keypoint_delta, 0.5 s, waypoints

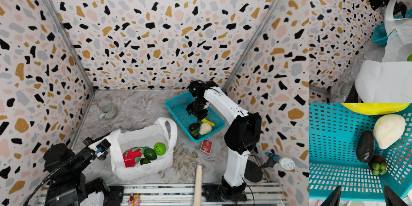R 252 648 425, 4 100 -3, 62 -5 -79, 66. L -177 492 236, 53 17 83, 62 59 -52, 7. Camera 794, 1 77 64, 100 -1 0

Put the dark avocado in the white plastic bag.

R517518515498500503501499494 L500500500496496503504504497
